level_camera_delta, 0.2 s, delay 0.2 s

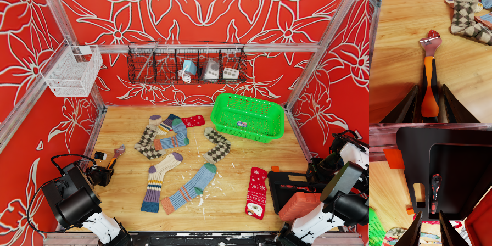R 529 789 363, -13 99 2, -6 1 -100, 30. L -377 861 442, 19 65 73, 97 -2 -24, 48. Camera 875, -1 76 65, 100 1 0

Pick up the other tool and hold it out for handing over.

R440454524506497492508 L499500501500500501499
